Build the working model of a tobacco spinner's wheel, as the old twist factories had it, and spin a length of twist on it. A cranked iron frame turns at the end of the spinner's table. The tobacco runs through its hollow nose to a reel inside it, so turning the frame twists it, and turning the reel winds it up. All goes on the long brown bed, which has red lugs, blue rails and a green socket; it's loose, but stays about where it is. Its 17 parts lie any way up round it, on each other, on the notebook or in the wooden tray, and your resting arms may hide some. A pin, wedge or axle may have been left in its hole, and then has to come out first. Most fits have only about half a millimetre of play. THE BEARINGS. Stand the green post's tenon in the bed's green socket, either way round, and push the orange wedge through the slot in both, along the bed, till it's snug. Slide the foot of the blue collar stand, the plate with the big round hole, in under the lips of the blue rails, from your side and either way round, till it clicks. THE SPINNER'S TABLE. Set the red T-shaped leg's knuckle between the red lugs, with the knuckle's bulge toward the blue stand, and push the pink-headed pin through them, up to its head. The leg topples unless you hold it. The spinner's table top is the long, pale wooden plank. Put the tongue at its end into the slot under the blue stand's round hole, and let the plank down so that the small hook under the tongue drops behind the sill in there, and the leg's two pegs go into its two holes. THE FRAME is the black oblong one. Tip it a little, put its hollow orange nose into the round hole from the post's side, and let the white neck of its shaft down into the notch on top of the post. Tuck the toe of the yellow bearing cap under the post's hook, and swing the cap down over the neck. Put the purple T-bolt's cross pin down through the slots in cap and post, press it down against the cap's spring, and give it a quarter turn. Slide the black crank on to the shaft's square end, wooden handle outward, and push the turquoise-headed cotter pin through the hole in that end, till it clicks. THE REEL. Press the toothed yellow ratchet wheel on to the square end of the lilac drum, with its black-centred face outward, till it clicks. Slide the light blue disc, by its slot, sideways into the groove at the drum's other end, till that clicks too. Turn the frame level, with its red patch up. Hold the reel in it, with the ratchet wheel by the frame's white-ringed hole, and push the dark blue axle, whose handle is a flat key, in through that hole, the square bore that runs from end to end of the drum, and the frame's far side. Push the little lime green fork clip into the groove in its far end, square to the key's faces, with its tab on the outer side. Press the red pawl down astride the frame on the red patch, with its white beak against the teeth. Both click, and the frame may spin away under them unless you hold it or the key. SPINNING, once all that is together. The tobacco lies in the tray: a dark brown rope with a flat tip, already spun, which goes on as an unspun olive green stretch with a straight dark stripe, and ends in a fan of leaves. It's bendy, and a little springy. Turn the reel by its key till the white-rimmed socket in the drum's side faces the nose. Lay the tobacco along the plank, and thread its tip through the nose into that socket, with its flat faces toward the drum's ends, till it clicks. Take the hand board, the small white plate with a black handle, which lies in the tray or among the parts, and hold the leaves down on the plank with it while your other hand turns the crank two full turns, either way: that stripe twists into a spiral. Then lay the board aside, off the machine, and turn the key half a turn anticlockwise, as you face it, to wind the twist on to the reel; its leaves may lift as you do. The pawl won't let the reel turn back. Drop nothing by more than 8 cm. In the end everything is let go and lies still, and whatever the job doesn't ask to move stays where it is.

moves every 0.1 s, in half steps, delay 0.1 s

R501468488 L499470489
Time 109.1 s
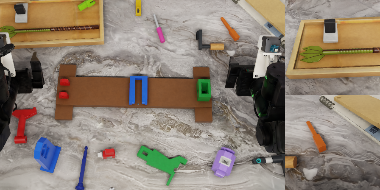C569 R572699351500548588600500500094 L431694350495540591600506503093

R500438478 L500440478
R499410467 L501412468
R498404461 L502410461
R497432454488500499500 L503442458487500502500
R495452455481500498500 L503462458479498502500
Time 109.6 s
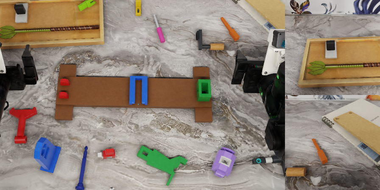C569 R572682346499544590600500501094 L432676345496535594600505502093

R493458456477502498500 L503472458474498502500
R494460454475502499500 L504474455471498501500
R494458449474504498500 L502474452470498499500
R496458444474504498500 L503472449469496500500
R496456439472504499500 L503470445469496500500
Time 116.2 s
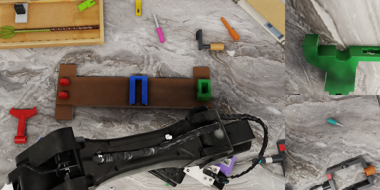C569 R591655305513587548597499474094 L518701291477596514451501413057

hold
hold
L496508500
L490516498
L491522500
L499520503
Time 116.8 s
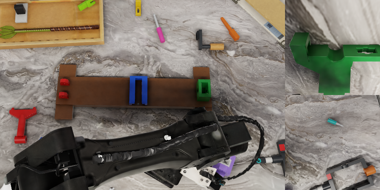C569 R591655305513587548597499474094 L516702290475596513451499413057

L506516504502500495500
L507514505502500495500
L508516507502500495500
L507518505
L507512505
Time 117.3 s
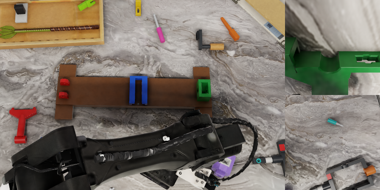C569 R591655305513587548597499474094 L514706290475596512452498412057

L509508504
L511504503
L509502504
L508502503
L508502503
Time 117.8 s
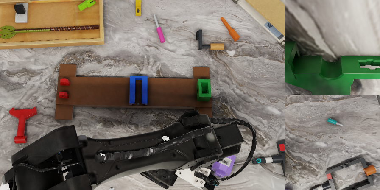C569 R591655305513587548597499474094 L514707290475596513452499412057

L506502504
L505502502
hold
hold
hold
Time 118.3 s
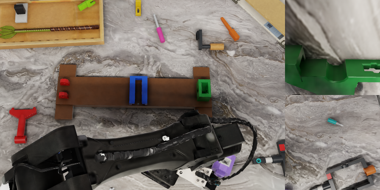C569 R591655305513587548597499474094 L515707291477596513451500413057

L497500504
L496500506
L496502506
L497502504
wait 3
L498500501500498500460
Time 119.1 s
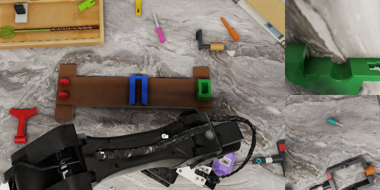C569 R591655305513587548597499474094 L515707292477596513452500413057

L500500500500498500460
L500500500500498500461
L500500500500498500465
L500500500500498500465
L500500500500500500465
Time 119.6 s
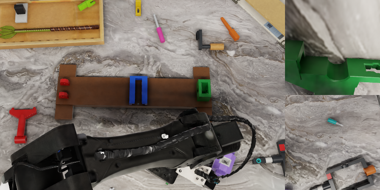C569 R591655305513587548597499474094 L515707292477596513452500413035

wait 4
R486516512513476500500 L498464501
R473534523525454501500 L498428501
R463546533535434502500 L499418503498498496490
R457536547544424502500 L501420506498498492490
R451526557550416501500 L504426525486490473490
R444522558554412499500 L515430546474484455490
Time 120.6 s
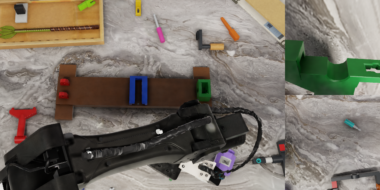C569 R587667306497582557600505499094 L516698293480597512453501412035

R432528555545418508500 L528424562467480436490
R421534552532424515500 L542422568466480425490
R407546546513434525500 L553424558465484419490
R395562536495444534500 L561430549464486417490
R390568527483452538500 L564442532471488422490
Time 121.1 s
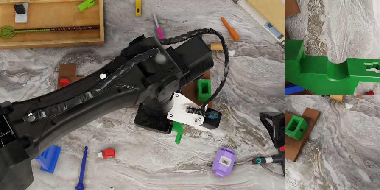C569 R574679313462572558590514541094 L517683308516599494471499404035

R392570522478458540500 L566446524481486424490
R426542518486474530500 L564450510492486432490
R459514512497486520500 L566448506500482435490
R482488509506496512500 L567446513506480436490
R488486506505498511500 L566448520508478437490
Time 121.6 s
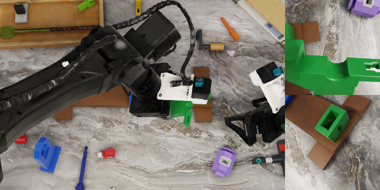C569 R560691315440571537576534555094 L521679311550586489483497401035

R490490503502498508500 L565450525509478439490
R491492500502498508500 L562450529510476441490
R493494499501498506500 L566452540509480439490
R496496500 L571454551506486438490
L573462564503492436490
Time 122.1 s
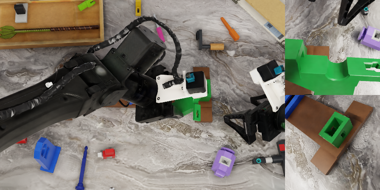C569 R559690316438568538574536557094 L527677313573568500499500400035

L571474572501496436490
L567498569497500441490
L563508562497504445490
L560502555497506445490
L558494551500506444490
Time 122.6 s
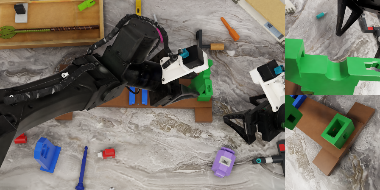C569 R558690316437568538574536557094 L535679325588547502504495400035

L545486540503506453490
L536480526508506462490
L529488517510506472490
L524504512511506478490
L519512511510504484490
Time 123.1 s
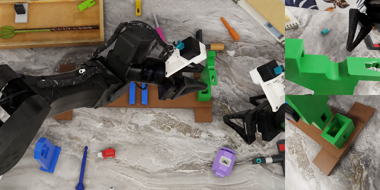C569 R558690316437568538574537557094 L540683330595531500503491400035

L515508508509504486490
L513494507510504488490
L512488505510504488490
L510490506508504489490
L510492506508504489490
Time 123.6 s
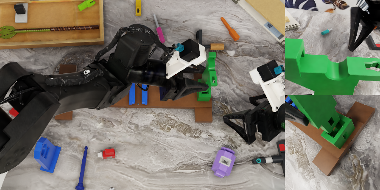C569 R558690316437568538574537557094 L541685331596528500502492400035

L509494504507502492490
L507492505506502495490
L505488506504500495490
L505488504
L502496504
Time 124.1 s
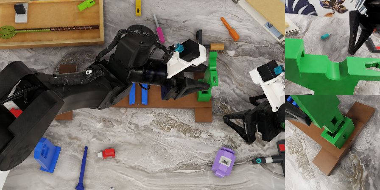C569 R558690316437568538574537557094 L542684331597525499500495400035

hold
L500504500
L500504500
hold
hold
L499504498
hold
L500504500
L499504498
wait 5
L496506497497502504490
L493508495497504508490
L495506494498504505490
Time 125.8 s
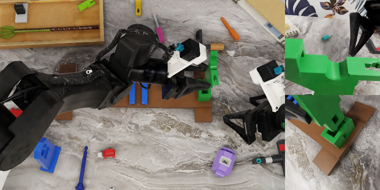C569 R558690316437568538574537557094 L542685331597526499501493400035

L495500496
L499490498
L500488500504504498490
L500488500505504497490
L500488500505504497490
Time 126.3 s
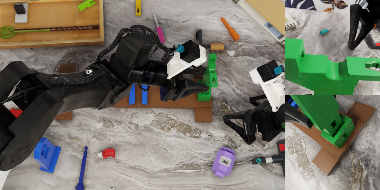C569 R558690316437568538574537557094 L542687331596528498500491400035

L500486500505504497490
L501486502
L501488502
L500492500
L499494498
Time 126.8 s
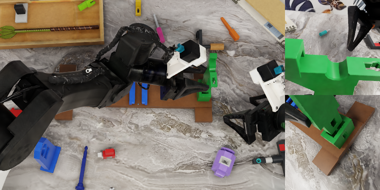C569 R558690316437568538574537557094 L542686331596527497499493400035

L500496500
L500496500
L500496500
L500496500
L498496501
L498496501
L500496500
L500496500
L500496500
L500496500
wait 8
L499506498
L500510500
L500512500
L500516500
L500522500
L500526500
L500526500
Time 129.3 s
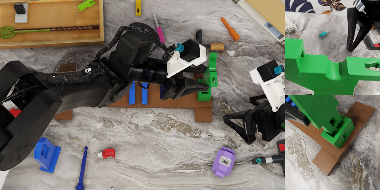C569 R558690316437568538574537557094 L542685331596527497498494400035

L500534500
L499542498
L499546498
L499554498
L498562496
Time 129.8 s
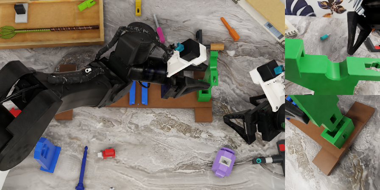C569 R558690316437568538574537557094 L542684331597525497498496400035

L496564497496500505490
L495564496496500505490
L495564496
L495564496
L495560496496500505490
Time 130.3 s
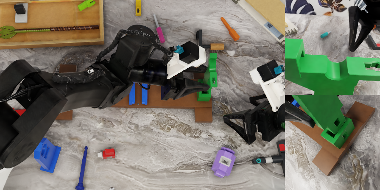C569 R558690316437568538574537557094 L542687332597525497498496400035

L495558494495500507490
L495558494495500507490
L495558494495500507490
L495558494493500508490
L493556495490498512490
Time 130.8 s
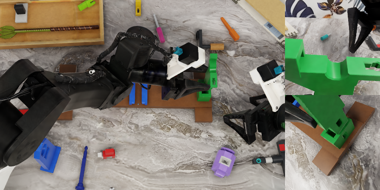C569 R558690316437568538574537557094 L543687332598522497497499400035

L500500500500500500490
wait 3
L497500499497498504490
L496498497493498508490
L494496496490496512490
L493494495489496517490
L493494495489496514490
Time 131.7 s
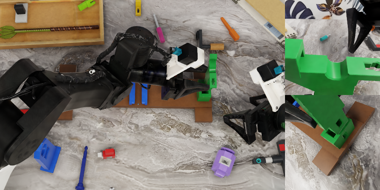C569 R558690316437568538574537557094 L542687332597522496496499400035

L494496496492496511490
L497494499493496508490
L497494499495498507490
L497494499495498507490
L497494499496498505490
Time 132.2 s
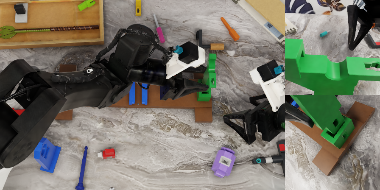C569 R558690316437568538574537557094 L542687331596526496497496400035

L501492502
L500492500
L500492500
L502494499
L502494499
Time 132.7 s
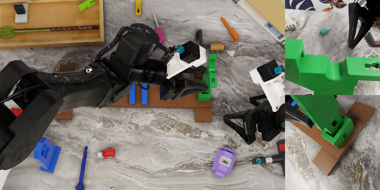C569 R558690316437568538574537557094 L542687331596528497499494400035

L502494499
L502494499
L502494499
L502494499
L500494500
L500494500
L502494499
L502494499
L502494499
L500494500
L502494499
L502494499
L502494499
L500494500
L502494499
L504494498
L504496498
L503498501
L502500504
L502504504
L502504504
L502504504
L501504502
L502504504
L501504502
L501506502
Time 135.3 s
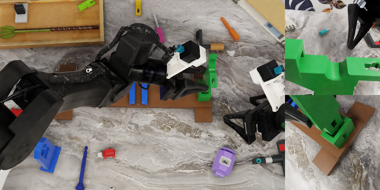C569 R558690316437568538574537557094 L542686331596528497498494400035

L501508502
L498510501
L498510501
L500512500
L499512498
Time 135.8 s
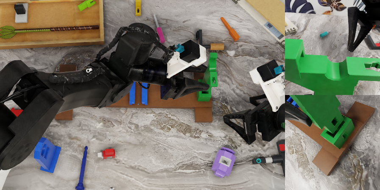C569 R558690316437568538574537557094 L542686331596527497498495400035

L499512498
L498510501
L498508501
L498504501
hold
hold
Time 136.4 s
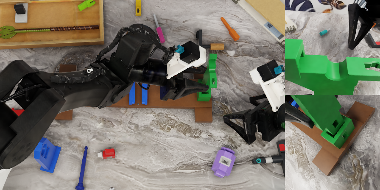C569 R558690316437568538574537557094 L542687331596527497498495400035

L499508498
L500514500
L500514500
L498520501
L498526501
L498528501
L498534501
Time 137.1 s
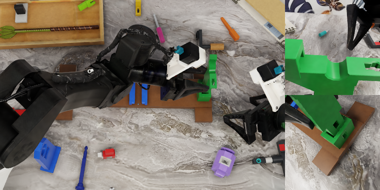C569 R558690316437568538574537557094 L542687331597526496497496400035

L500500500500500500490
hold
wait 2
L498496501498496505490
L498492501496494509490
L498492501496494509490
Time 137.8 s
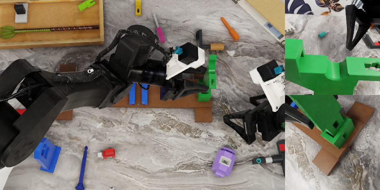C569 R558690316437568538574537557094 L542687331597525495496496400035

L497492499496496509490
L498486501498496505490
L498482501
L498480501
L498480501
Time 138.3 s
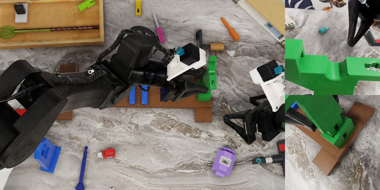C569 R558690316437568538574537557094 L542689331596528497499494400035

L498480501
L499480498
L498480496
L499480498
L498480496
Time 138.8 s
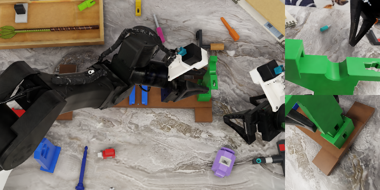C569 R558690316437568538574537557094 L542689331595530498500494400035

L499486498
L499492498
L499494498
L499500498
L497504499
L497506499
L498512501502504495490
L498518501502504495490
L498520501502504495490
L496524502502504495490
L496532502502504495490
L497532504
L497536504
L497536504
L497534504
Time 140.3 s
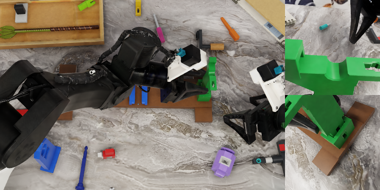C569 R558690316437568538574537557094 L542691331596530497499494400035

L497528504504502495490
L497522504504502495490
L497520504504500495490
L497520504504500495490
L497520504504500495490
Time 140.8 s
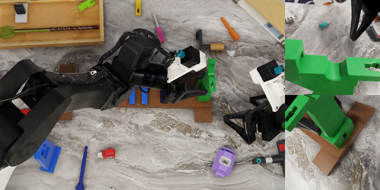C569 R558690316437568538574537557094 L542692331596529497499494400035

L497518504
L497510504
L497506504
L498506505
L498506505
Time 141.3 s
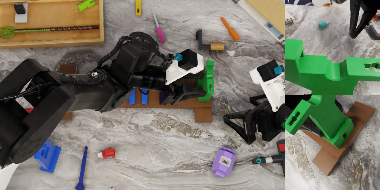C569 R558690316437568538574537557094 L542694331596527496497496400035

L499506503
L500506504
L500506504
L499504503
L499504503
L499506503
L499504503
L499504503
L499504503
L499504503
L499504503
L499504503
L499504503
L499504503
L499504503
L499502503498500501518
L500502500498498501518
L500502500498498501517
L503488492
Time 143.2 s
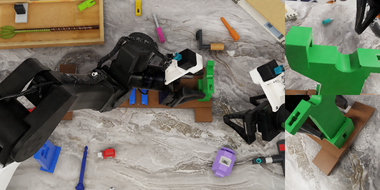C569 R558690316437568538574537557094 L541695332596528499500495400051

L503488489
L503488489
L503488489
L503488489
L504488491
L503490492
L503490492
L502490495
L502490495
L500490496
L500490496
L500490496
L500490496
L501490497
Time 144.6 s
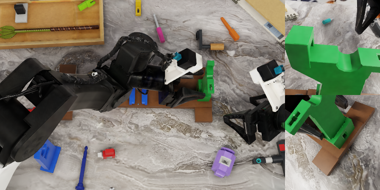C569 R558690316437568538574537557094 L541696332596528498500494400052

L500490500
L502490499
L503488501
L501490502
L501492502
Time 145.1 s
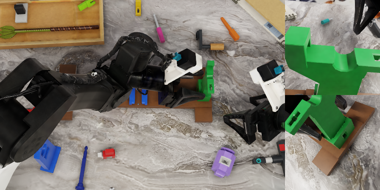C569 R558690316437568538574537557094 L541695332596528498499494400052

hold
hold
hold
R505494531493494508460 L483494502
R511488562483486515460 L464488500
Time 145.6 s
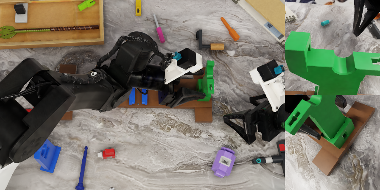C569 R558690316437568537574537557085 L541694332596528498499494400052

R515480587480478522460 L450482499
R513474588480474526480 L443478507504502498500
R503480568481474528489 L462484508
R497488551477476530500 L481496503
R495498539489488514500 L495508494
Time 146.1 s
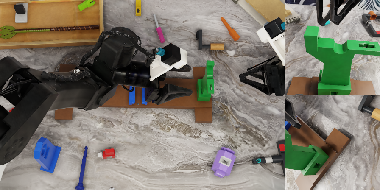C569 R563688337427565523563550559036 L533690332596527498500495400052

R496502536502502499500 L496512493
R499508541514512484500 L497512495
R505516558521518476500 L499508498
R509524570527520466500 L498506501
R515528582533524463500 L500504500
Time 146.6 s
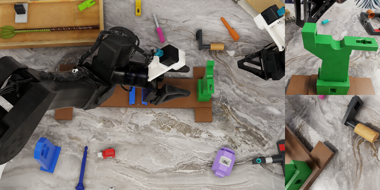C569 R564692347430567525566547558036 L532691332596527497498495400052

R520530591537528458500 L500504500
R523530598538530456500 L500504500
R529528609543532453500 L499504503
R531530617546534449500
R529528586534528465500
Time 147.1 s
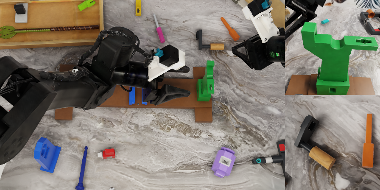C569 R565698361453575547582517555036 L532691332596527497498495400052

R525524553520520478500
R523510527511514487500
R515502517508510494500
R509506509504506495500
R507508505503504496500
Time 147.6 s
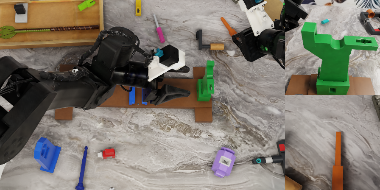C569 R567701370467574559587501548036 L532691332596527497498495400052

R505508502
R504508498
R501508497
R499506498
hold
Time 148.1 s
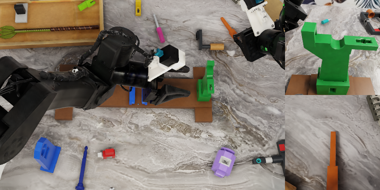C569 R568702370468574560588499547036 L532691332596527497498495400052

hold
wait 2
R495508507
R491516514497502499500
R490520516
R490512521
